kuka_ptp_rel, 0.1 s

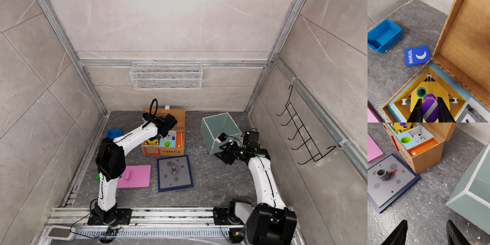R joints -11 64 50 -48 -43 -51, 267 -242 200, 47 60 -65, 79 -62 -1, 50. L joints -37 118 103 -64 -46 -75, 418 139 170, 53 49 -69, 67 -74 -1, 18. Camera -131 -48 905, 65 -1 -76, 0 -100 1

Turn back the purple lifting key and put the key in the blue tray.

R: GRIP(50.0)
L: PTP_REL {A1 0.08, A2 -0.31, A3 -0.31, A4 0.36, A5 0.22, A6 0.49}
L: GRIP(0.0)
